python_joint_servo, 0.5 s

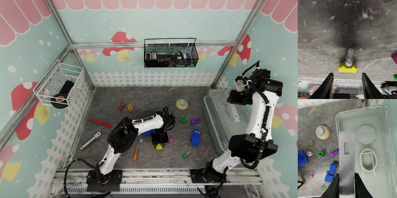R joints -26 97 119 -89 -11 -15, 330 -425 314, 45 -1 -90, -13 -99 -6, 24. L joints -56 124 96 -72 16 -58, 174 -24 39, -32 -2 -95, 9 -100 -1, 48. Camera -115 47 883, 63 -1 -78, -1 -100 0
right.servo_j([-0.451, 1.684, 2.072, -1.545, -0.198, -0.257])
right.gripper.move(0.024)
left.servo_j([-0.970, 2.168, 1.671, -1.263, 0.278, -1.012])
left.gripper.move(0.048)

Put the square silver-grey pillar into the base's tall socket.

right.servo_j([-0.259, 1.494, 1.789, -1.412, -0.247, -0.116])
right.gripper.move(0.011)
left.servo_j([-0.968, 2.043, 1.671, -1.274, 0.216, -1.028])
left.gripper.move(0.047)
